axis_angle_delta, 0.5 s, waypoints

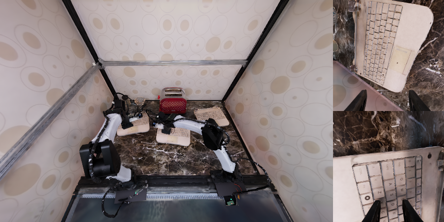R 350 71 49, 31 11 -94, 92 -26 28, 30. L 365 347 156, 39 4 -92, -87 -31 -38, 60. Camera -74 93 799, 64 -4 -77, -6 -100 0

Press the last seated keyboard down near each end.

right position: -5.4 -5.9 9.2; rotation: 0.99 0.15 -0.05 9.0; gripper: 6.0
left rotation: 0.07 -0.90 0.44 0.1; gripper: 6.0
